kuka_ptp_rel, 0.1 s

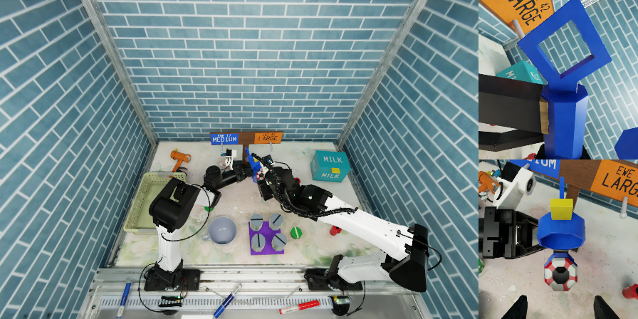R joints 53 77 69 -30 29 13, 294 -43 268, 79 26 -55, 39 -91 12, 55. L joints -26 113 50 73 41 -70, 391 -7 210, 38 -91 12, -45 -7 89, 23. Camera -128 61 883, 64 -1 -77, 0 -100 1

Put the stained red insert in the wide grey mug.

R: PTP_REL {A1 -0.58, A2 0.76, A3 -0.42, A4 1.54, A5 -0.48, A6 -0.66}
R: GRIP(55.6)
L: GRIP(0.0)
